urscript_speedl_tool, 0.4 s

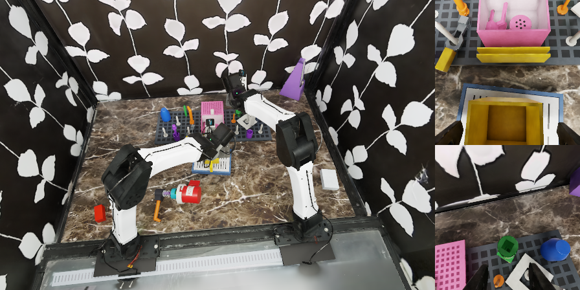R 90 723 724, 14 64 76, 98 1 -18, 39. L -33 785 500, -2 81 59, 100 -1 3, 89. Camera 880, -1 84 55, 100 1 0

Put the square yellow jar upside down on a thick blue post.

speedl(in_tool([0.000, 0.000, 0.000, 0.00, 0.00, 0.00]), a=5) # right
rq_move(144) # right
speedl(in_tool([0.001, 0.000, -0.001, 0.01, 0.01, -0.01]), a=5) # left
rq_move(0) # left
